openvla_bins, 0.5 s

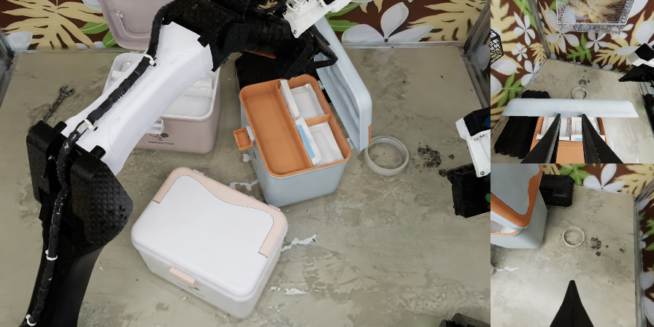R 334 21 725, -21 -17 96, 96 -23 17, 0. L 125 -173 703, 82 8 57, 29 80 -52, 31. Camera 789, 0 -54 -84

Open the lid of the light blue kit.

128 128 128 128 128 128 0 127 128 127 128 128 128 74
